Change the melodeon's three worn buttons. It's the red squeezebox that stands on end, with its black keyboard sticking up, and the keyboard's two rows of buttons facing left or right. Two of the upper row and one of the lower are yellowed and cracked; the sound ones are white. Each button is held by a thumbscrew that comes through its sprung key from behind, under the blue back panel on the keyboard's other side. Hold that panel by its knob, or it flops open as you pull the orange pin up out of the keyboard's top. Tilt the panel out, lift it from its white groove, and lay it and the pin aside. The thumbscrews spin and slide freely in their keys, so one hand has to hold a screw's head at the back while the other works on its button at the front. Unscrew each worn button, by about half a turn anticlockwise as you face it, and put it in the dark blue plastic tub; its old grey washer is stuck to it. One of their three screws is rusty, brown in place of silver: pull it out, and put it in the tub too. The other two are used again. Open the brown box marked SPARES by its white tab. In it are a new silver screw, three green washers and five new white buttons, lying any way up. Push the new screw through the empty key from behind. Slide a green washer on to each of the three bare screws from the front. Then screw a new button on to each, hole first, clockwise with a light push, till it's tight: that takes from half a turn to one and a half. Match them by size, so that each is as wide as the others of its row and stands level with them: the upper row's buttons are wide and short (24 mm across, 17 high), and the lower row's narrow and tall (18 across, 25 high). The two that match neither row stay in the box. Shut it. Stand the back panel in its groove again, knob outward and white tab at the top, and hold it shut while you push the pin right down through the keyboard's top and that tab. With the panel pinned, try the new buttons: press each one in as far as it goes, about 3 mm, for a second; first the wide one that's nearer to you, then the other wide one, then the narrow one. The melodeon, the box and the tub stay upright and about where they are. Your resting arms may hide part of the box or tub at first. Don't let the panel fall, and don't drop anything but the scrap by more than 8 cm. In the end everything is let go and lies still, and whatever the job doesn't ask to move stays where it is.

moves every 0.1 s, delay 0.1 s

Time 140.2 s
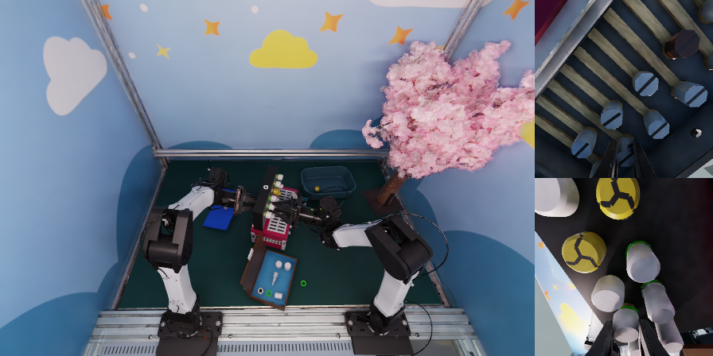C549 R505680370404499528488592463024 L498678374599512492515417554015

L498500499578512492500
R501499500 L498501498579512492500
R500499501 L498502498580512492500
R498499501 L499503498581512491500
R496499501 L500503498581512491500
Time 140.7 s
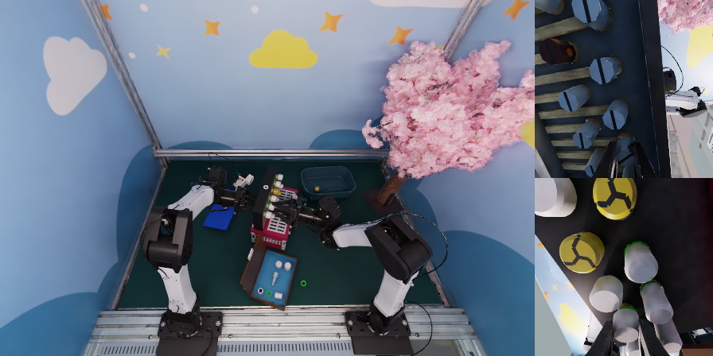C549 R505680371404499528488592463024 L498677374599512489507408461016

R495499501 L499504499581512492500
R496499501 L499505499583512492490
R497499501 L499505499585512493490
R498499501 L499505500587512493504
R498498501 L499505501588512492500
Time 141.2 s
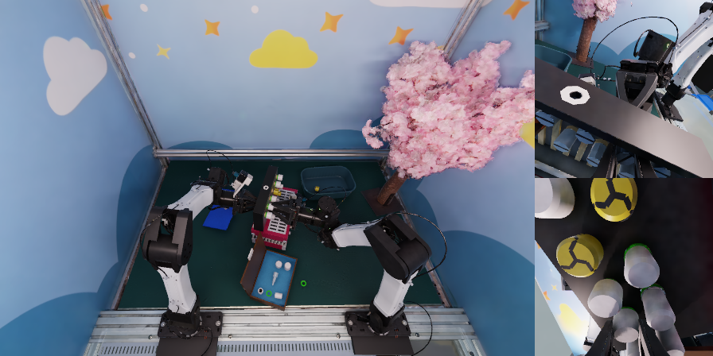C549 R505680371404499528488592463024 L498677373598512487491477403016

R499499501 L499504502589512492500
L499504503588512492490
L499504503565509494504
R500499501 L499504504541506496500
R501499500 L499504504522503498500
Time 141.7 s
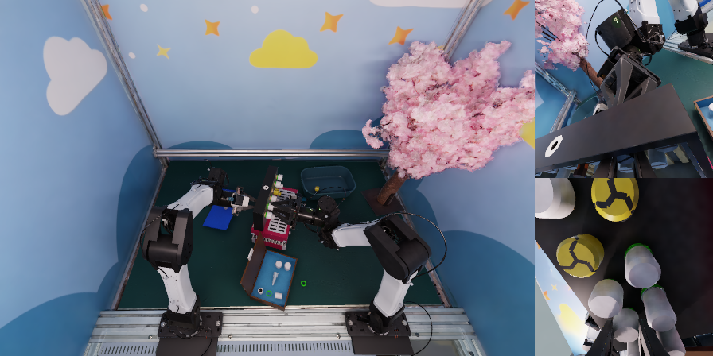C549 R504680371404499528488592463024 L498677372598515488481556419015

L499503504511501499500
R500500500 L500500500500500500500
L500500500500500500500
hold
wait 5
L500500500500500500514
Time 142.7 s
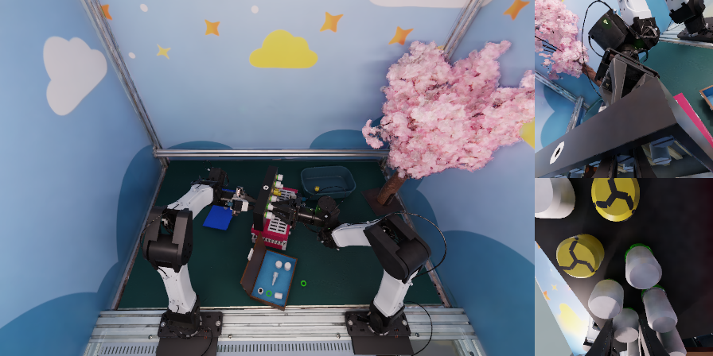C549 R504680371404499528488592463024 L498677372598516488480564426015

L500500500500500500511
L500499500500500500507
L500496500
L499496500
L499496500
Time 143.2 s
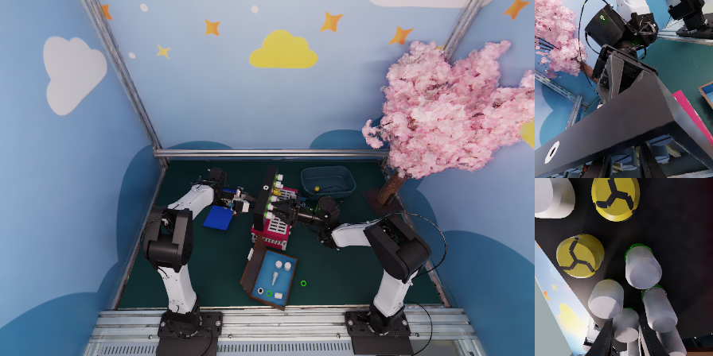C549 R504680371404499528488592463024 L498678372598518488479564426026

L499496500477497500500
L499496500455494503500
L499496500436491505500
L499497501425489507500
L498498502420488509500
L497500503418487510500
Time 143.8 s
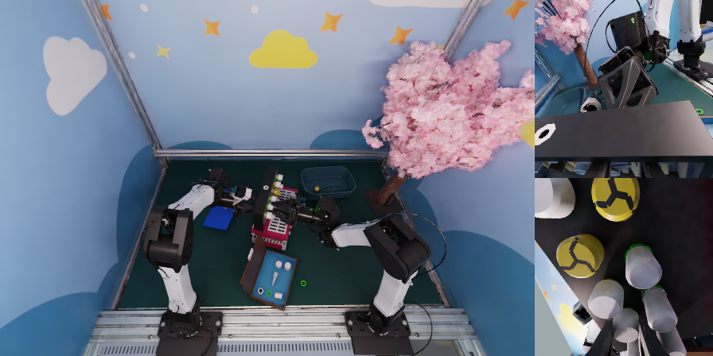C549 R504680371404499528488592463024 L499677371598515486484514402026

L496500503417487510500
L496500503417487510500
L497498503417487509500
L498495502417487507500
L498494502417487506500
